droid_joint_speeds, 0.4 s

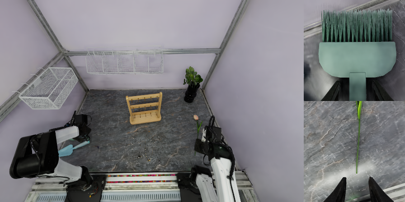R joints -15 41 35 -62 2 4, 156 -351 108, 36 -12 -93, -34 -94 -1, 40. L joints 11 92 38 -15 -28 -50, 278 440 16, 21 51 -83, 92 -38 0, 46. Camera -51 -60 791, 64 -1 -77, -2 -100 0

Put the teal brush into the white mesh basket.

[0.00, -0.01, 0.00, 0.00, 0.00, 0.00, 0.57, 0.00, 0.00, 0.00, 0.00, 0.00, 0.00, 0.99]
